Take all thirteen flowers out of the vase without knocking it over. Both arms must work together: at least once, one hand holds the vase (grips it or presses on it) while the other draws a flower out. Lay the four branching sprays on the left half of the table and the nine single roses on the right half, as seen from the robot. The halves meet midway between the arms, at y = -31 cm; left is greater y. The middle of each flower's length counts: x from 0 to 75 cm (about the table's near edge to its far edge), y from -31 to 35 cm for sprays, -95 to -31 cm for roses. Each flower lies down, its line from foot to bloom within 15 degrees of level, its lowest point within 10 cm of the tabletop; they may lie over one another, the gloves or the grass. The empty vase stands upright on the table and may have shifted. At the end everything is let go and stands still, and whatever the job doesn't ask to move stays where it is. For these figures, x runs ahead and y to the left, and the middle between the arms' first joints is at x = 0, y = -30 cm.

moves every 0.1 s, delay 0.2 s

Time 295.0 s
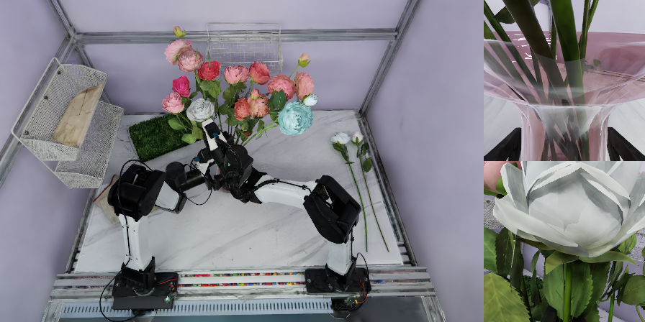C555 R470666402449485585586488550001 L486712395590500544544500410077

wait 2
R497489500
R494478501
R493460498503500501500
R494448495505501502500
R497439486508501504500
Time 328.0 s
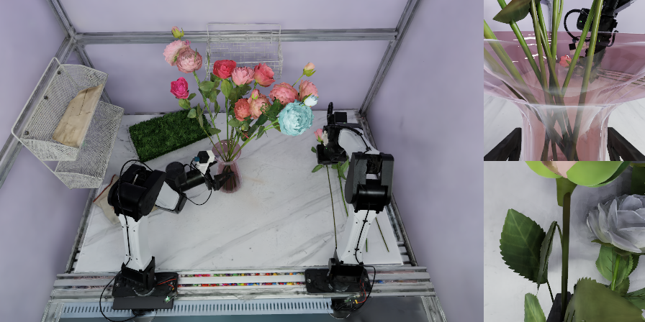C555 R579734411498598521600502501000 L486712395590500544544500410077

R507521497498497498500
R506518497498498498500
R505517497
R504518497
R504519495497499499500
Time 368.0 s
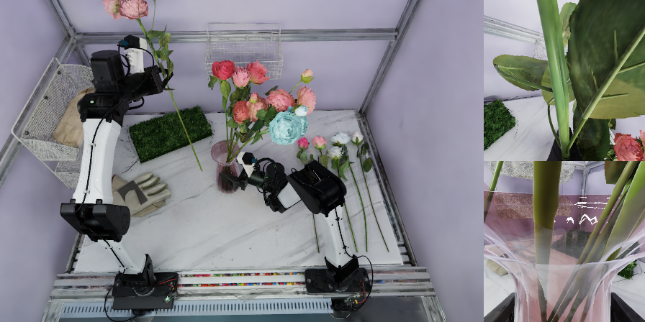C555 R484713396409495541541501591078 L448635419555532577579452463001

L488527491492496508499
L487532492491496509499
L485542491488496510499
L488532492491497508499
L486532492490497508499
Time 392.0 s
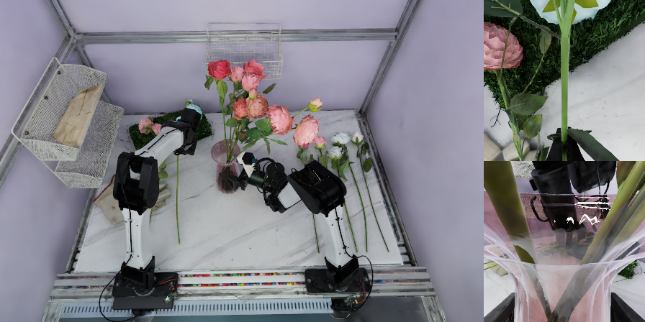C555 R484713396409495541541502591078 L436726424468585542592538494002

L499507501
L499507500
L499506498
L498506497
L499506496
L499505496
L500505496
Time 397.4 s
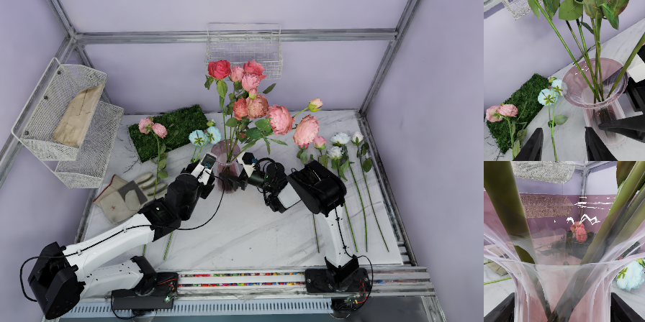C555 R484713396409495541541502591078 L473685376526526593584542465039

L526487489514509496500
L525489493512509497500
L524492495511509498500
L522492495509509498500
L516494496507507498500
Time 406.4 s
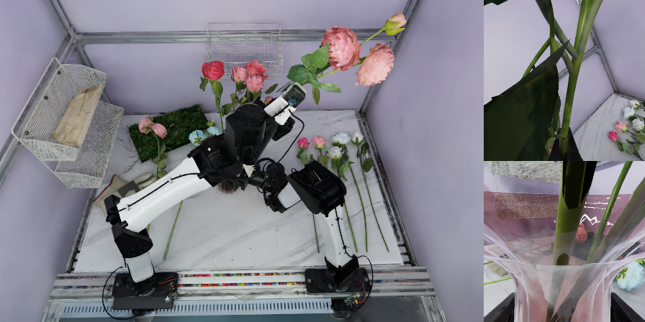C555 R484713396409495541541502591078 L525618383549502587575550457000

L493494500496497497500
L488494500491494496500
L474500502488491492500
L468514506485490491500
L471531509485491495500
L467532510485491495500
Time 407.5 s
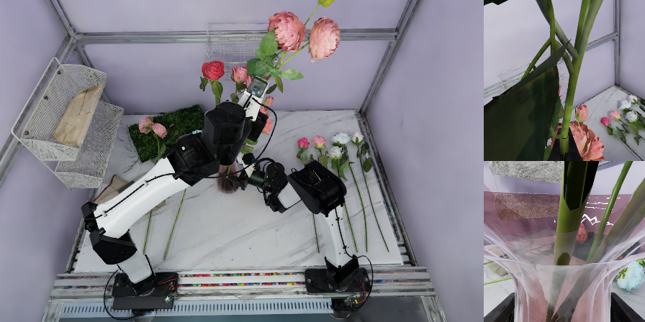C555 R484713396409495541541502591078 L503623385535514593590524463000

L464530510487493492500
L474523508490495495500
L474522507490496494500
L474525507489496493500
L466532509486495493500
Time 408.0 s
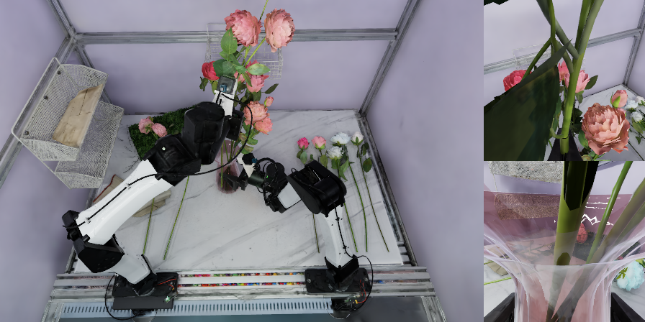C555 R484713396409495541541502591078 L491628387528519594594512469000

L476525507489496495500
L477525505488497495500
L476529506487497495500
L468535509485495495500
L476529506488496496500
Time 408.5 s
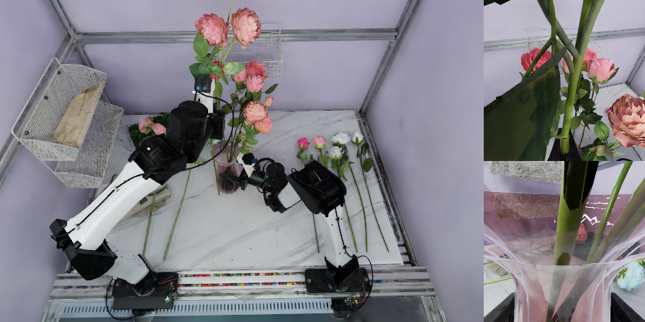C555 R484713396409495541541502591078 L477636391523530593597498477000

L478529505487497496500
L477532506486497496500
L469537508483495496500
L478531505486497497500
L481532504486498497500
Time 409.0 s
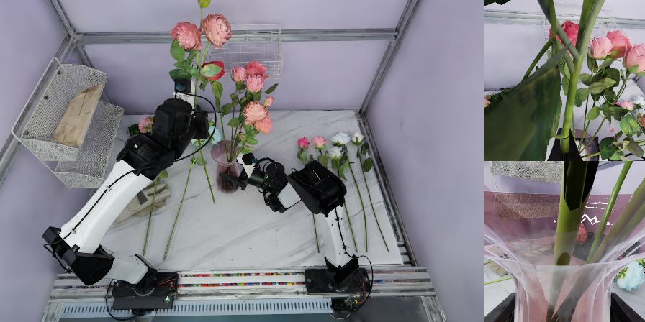C555 R484713396409495541541502591078 L465645395517541590598488487000

L479535504485498497500
L471540507482496498500
L479532504486498499500
L483535504485499499500
L484542506483500500500
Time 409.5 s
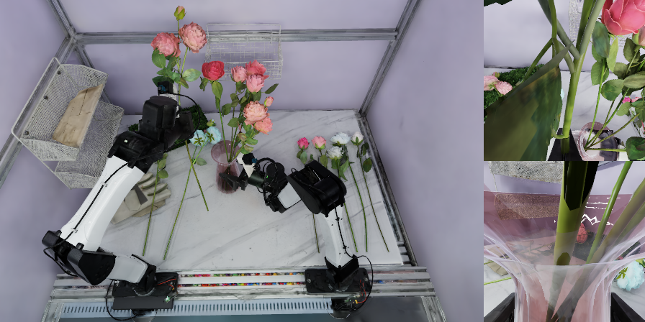C555 R484713396409495541541502591078 L454653397513552584598482496000

L476549509480498500500
L483543508482499501500
L486546506481500502500
L486547506481501502500
L479550508479500502500
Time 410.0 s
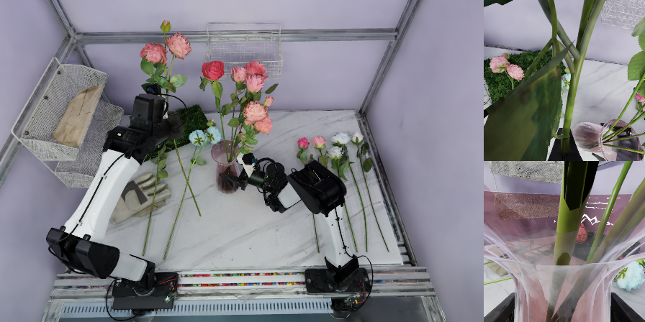C555 R484713396409495541541502591078 L446664400511565575598480503000

L484540505483500502500
L487541504483502503500
L488539504483504503500
L483545506481503504500
L486537505485503504500
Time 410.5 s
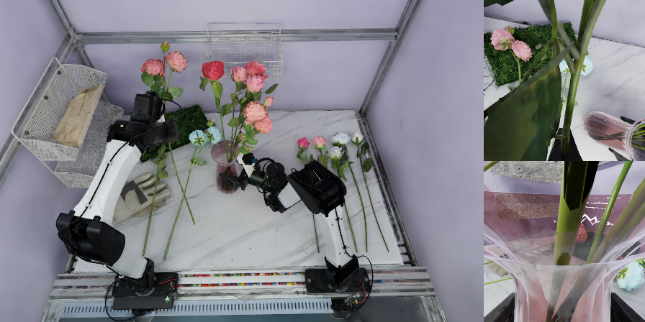C555 R484713396409495541541502591078 L440677402508577564598483508000

L489538503485504504500
L489538503485506504500
L485546505482505505500
L488539503484505504500
L490539501485505504500
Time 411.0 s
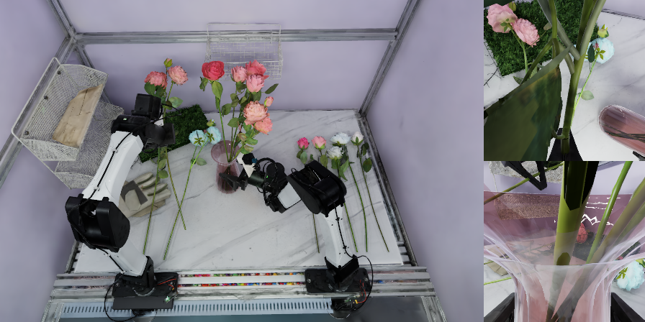C555 R484713396409495541541502591078 L434691405505587550599489510000

L491538500486506504500
L489545502484507504500
L491538501486505503500
L492540500486505503500
L494538499488506503500
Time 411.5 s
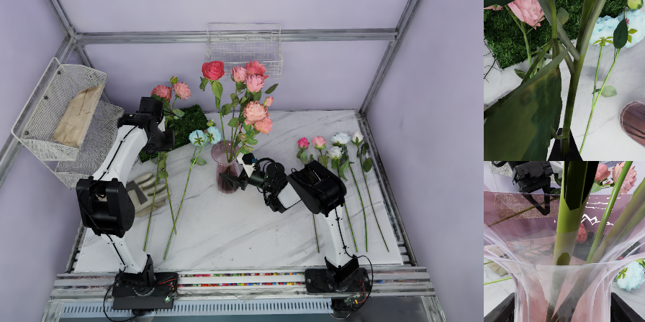C555 R484713396409495541541502591078 L430705407502593536600495507000

L493541500488506503500
L493535499489504503500
L494533498491503502500
L495530497492503502500
L495531496492503502500
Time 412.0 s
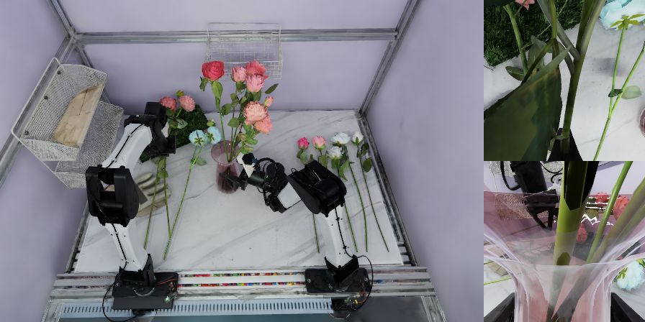C555 R484713396409495541541502591078 L429715408501596527600498503000

L495533495491502502500
L495531494491502501500
L494527494492502501500
L495525494493501501500
L495525493493501501500
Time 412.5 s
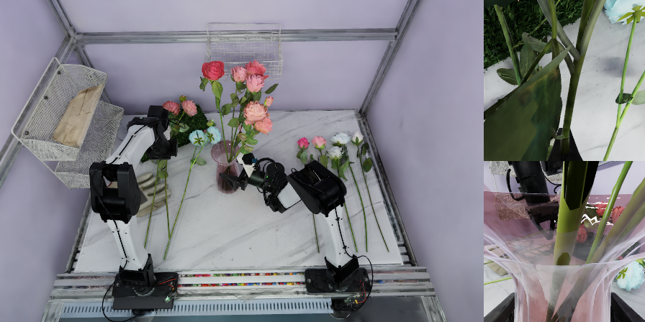C555 R484713396409495541541502591078 L429721409501597526600498502000

L496526493492501501500
L496527492492501501500
L496524492492501501500
L496521492493501501500
L496518493493501501500
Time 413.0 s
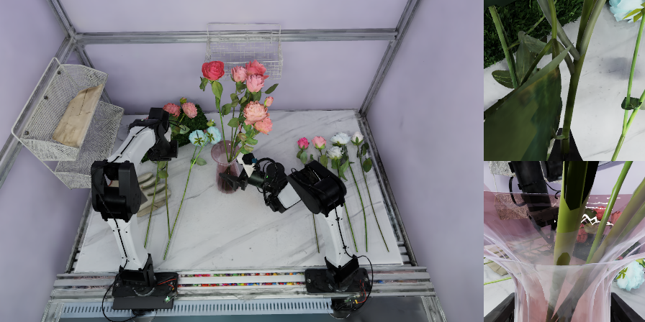C555 R484713396409495541541502591078 L429724409501597525600498502000

L496517492493501501500
L495517491493501501500
L496517491493501501500
L496515492493501501500
L497510493495501501500
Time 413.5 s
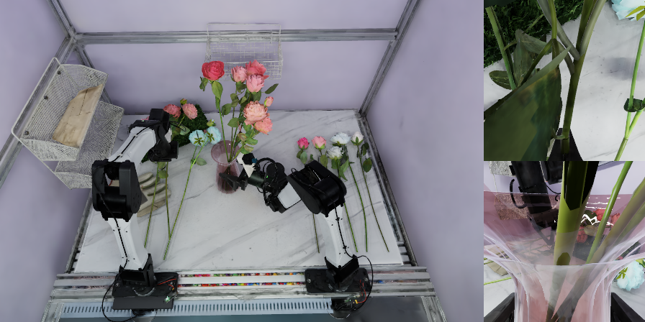C555 R484713396409495541541502591078 L429725409501597523600499502000

L498504495497501500500
L499500497
L500499498
L501499499
L501499499
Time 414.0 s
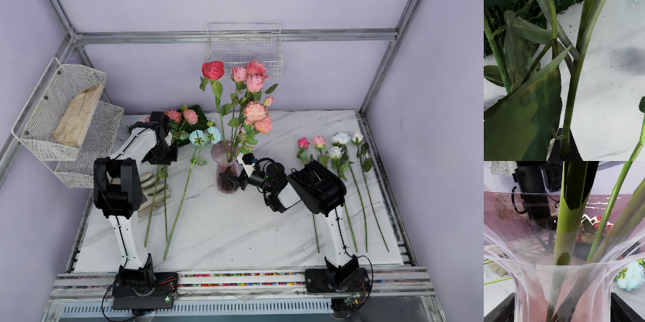C555 R484713396409495541541502591078 L428729407501598519600499501000

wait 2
L501498500
L500498500
L500498500
L500498501
L500497501
L500497501
L500497501501499500526
L500497501501499500526
L500497501501500500517
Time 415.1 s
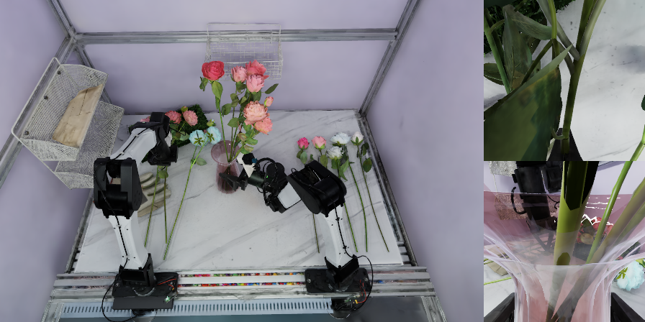C555 R484713396409495541541502591078 L428729407500598518600499501016

L500497501
L500497501
L500497501
L501485498503501501500
L502472495506502501500
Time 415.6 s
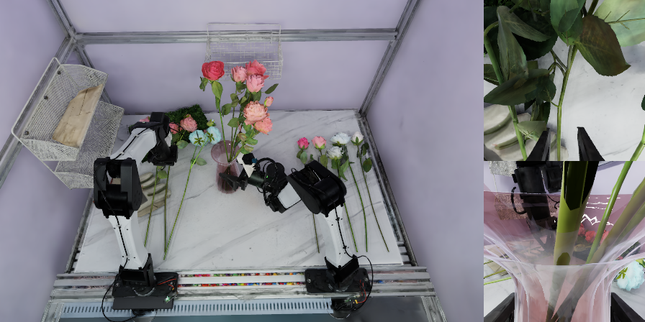C555 R484713396409495541541502591078 L428729407500598518600499501025

L507459487512504501500
L512454480517507502500
L519462477521509502500
L525471482523510503500
L528482486525510503515
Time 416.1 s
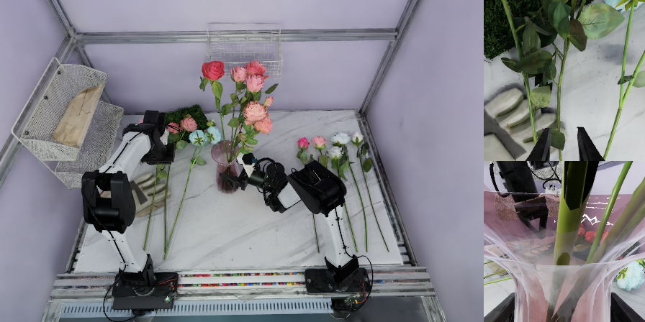C555 R484713396409495541541502591078 L430713400502594534600500497025

L530487490526509503515
L532489491528508503508
L535486493529507502500
L524486502523503501500
L525485504523501500500
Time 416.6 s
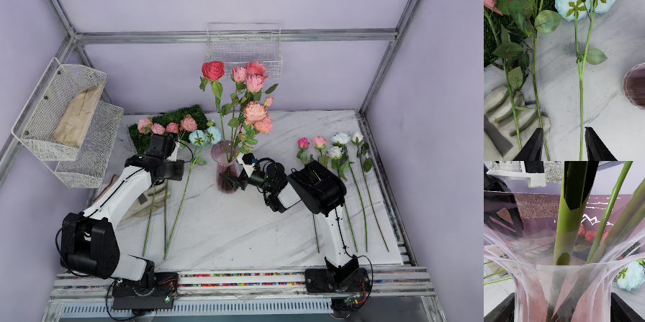C555 R484713396409495541541502591078 L443710387506581558598506481039

L527486501524501499500
L525490497520501500500
L529485496521501499500
L531480498523500498500
L529483496521499498500
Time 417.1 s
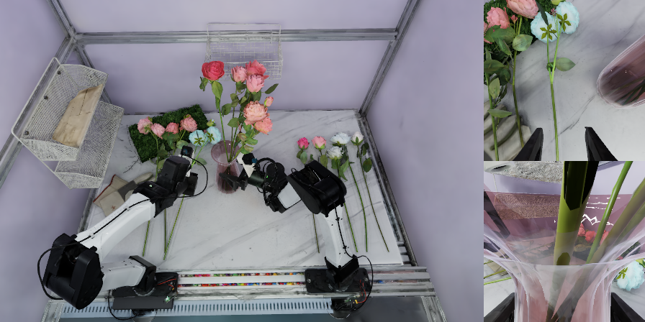C555 R484713396409495541541502591078 L456707382511565575596513475039

L531480494521500497500
L531476496522499496500
L531475495522499496500
L538467492524501496500
L542459490526502496500
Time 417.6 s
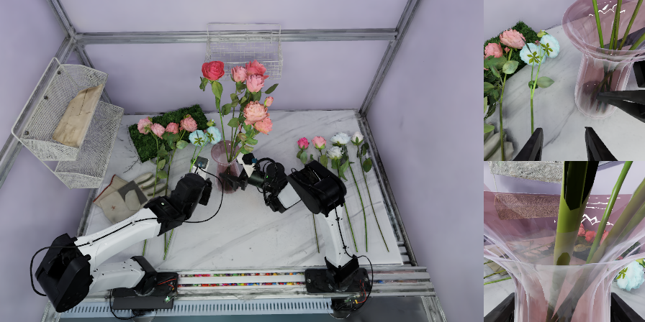C555 R484713396409495541541502591078 L469703376518549585594518470039

L545452491528504498500
L542450494528504500500
L536448501527504502500
L532445506527505503500
L524453510522503501500
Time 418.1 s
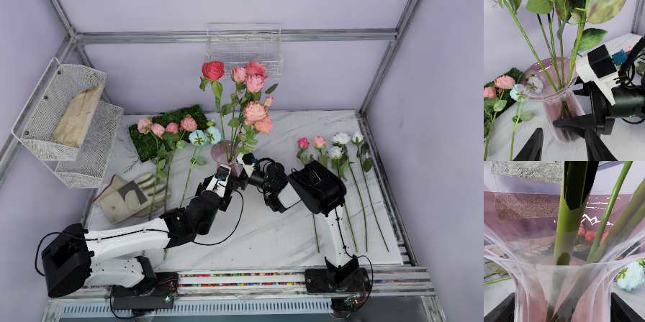C555 R484713396409495541541502591078 L487688371529520594590529466039

L518462511517502499500
L514473510512502498500
L512480510509502498500
L512483510508502498500
L512484511507502498500
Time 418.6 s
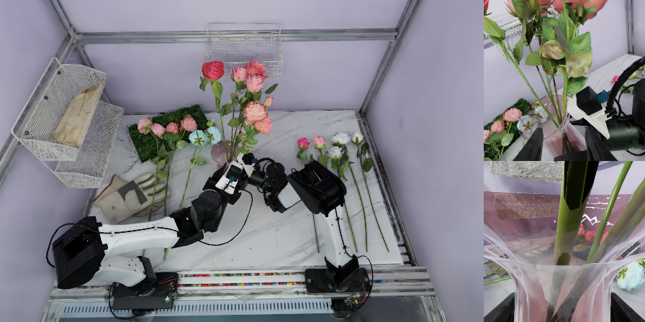C555 R484713396409495541541502591078 L492680373531507595588537469039

L512485509506503498500
L511487506505502497500
L509489504504502497500
L509491503503502497500
L508492503503502498500
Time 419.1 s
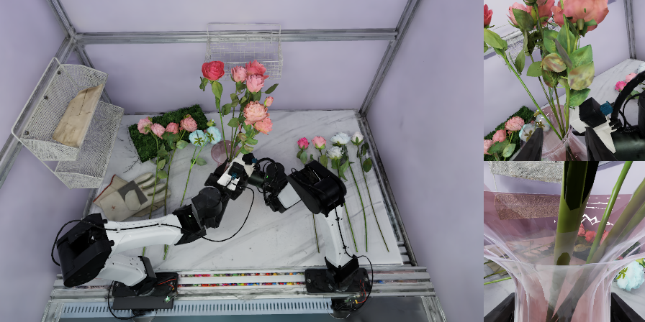C555 R484713396409495541541502591078 L493678375532503595587538470039

L508493503502502497500
L506494503502501498500
L504496502
L501497501
hold
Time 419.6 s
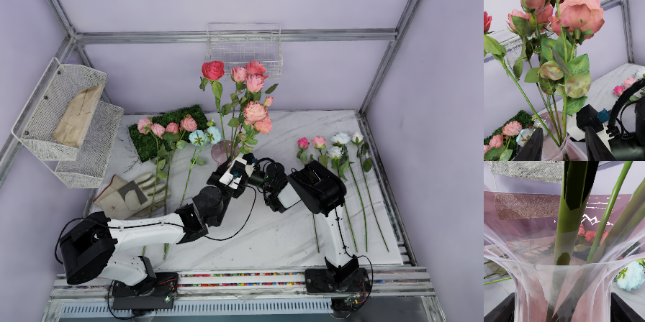C555 R484713396409495541541502591078 L495677376533501594587537469039

hold
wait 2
L501496506499505500500
L503491511499510499500
L507489518498514499500
L513490519498517499500
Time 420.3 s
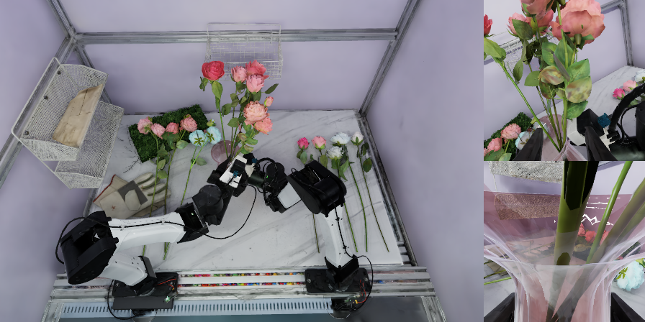C555 R484713396409495541541502591078 L495675379535500594587537468039

L520494522498515499500
L526502525497512500500
L528510524496508502500
L523511521496506502500
L516507515497504501500
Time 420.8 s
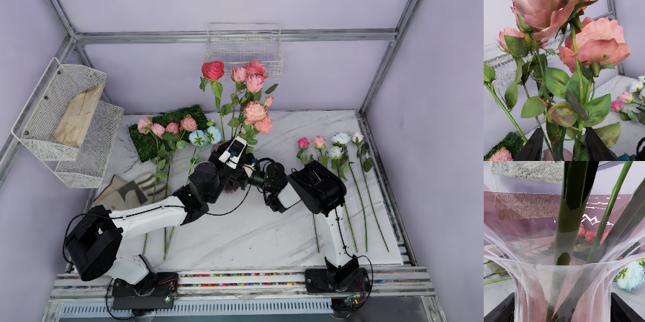C555 R484713396409495541541502591078 L500671391546499589583536457039

L510505511498502500500
L506506506
L504507502
L502506501498501500480
L502504500498501500480
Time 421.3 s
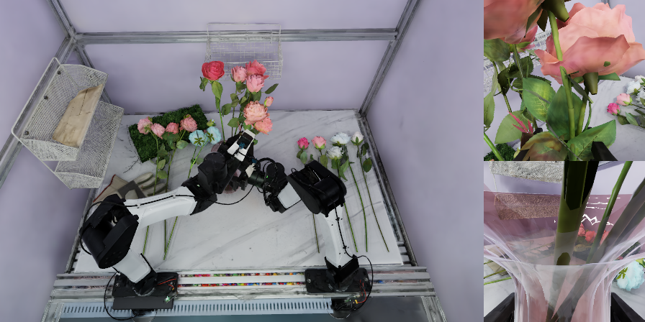C555 R484713396409495541541502591078 L504672395549500587581536455039

L501504500498501500489
L501504500
L501505501
L501504501
L500504501498500500480
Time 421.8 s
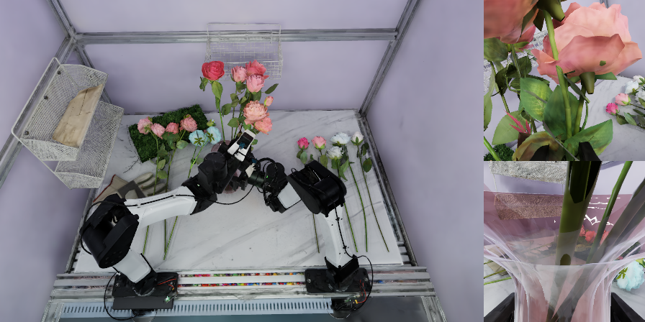C555 R484713396409495541541502591078 L504672395549500587581536454020

L500503500499500500480
L499501500499499500493
hold
hold
hold
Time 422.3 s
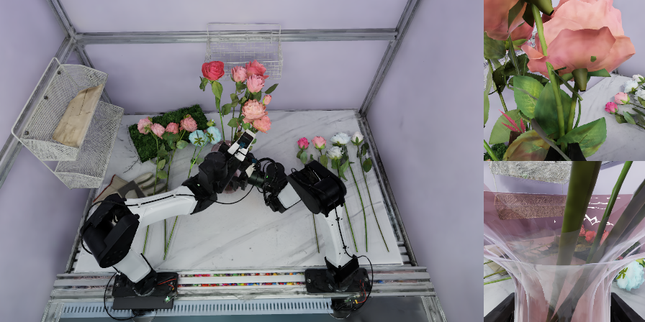C555 R484713396409495541541502591078 L504672395550501587581535453004

L503491499
L507481498
L511463495502500499497
L512450491505500498497
L510442483508500497497
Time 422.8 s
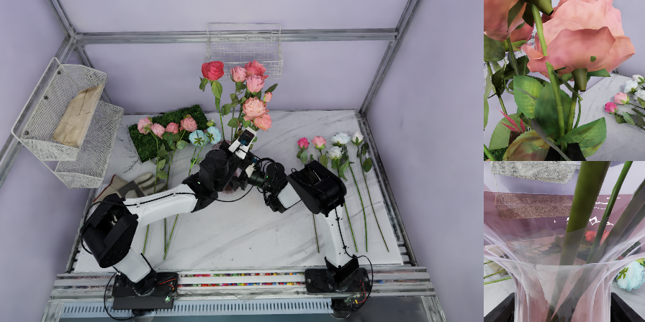C555 R484713395409495541541502591078 L506668396549502587581534453004

L506437477511499495497
L503432470513499494497
L500426466514499493497
L501423467512500493497
L503424470509500494497
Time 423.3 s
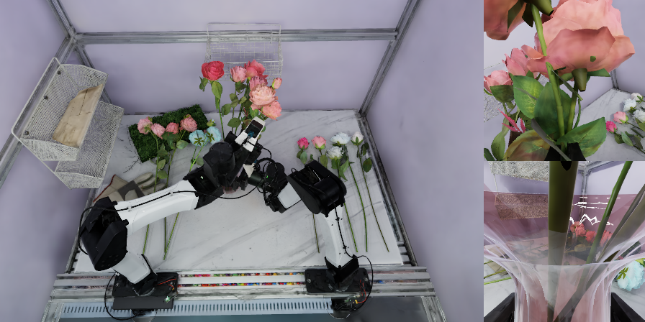C555 R484713395409495541541502591078 L511649390549492587583536457004

L505429476506500496497
L506437480503500498497
L508448484
L511460489499499503497
L510485495498498506497
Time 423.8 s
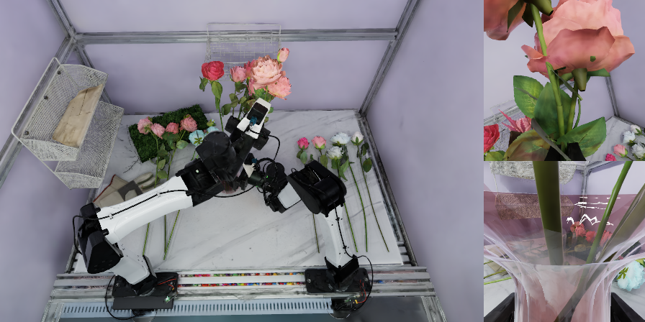C555 R484713395409495541541502591078 L513618380548478585586531459004

L508503499498498507497
L504512501498498507497
L504509500499499505497
L502505499500499504497
L501501498
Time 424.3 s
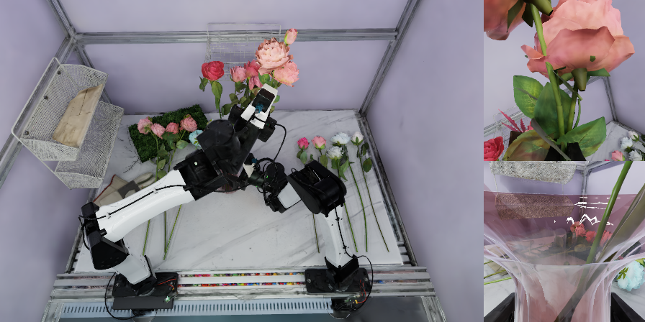C555 R484713395409495541541502591078 L515614379548482586585533459004

L501500498
L501499498
hold
hold
hold
